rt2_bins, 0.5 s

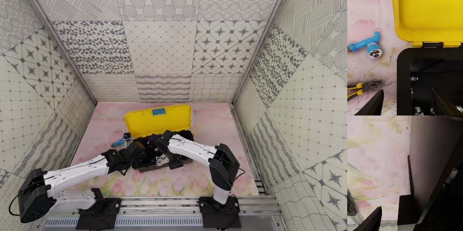R 194 -93 122, 12 -26 -96, 98 21 7, 66. L 250 151 124, 68 6 -73, 15 -99 6, 67. Camera -120 -70 884, 63 -1 -77, -1 -100 0

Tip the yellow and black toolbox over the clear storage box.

0 127 127 128 128 128 128 71 128 128 127 128 128 128 69
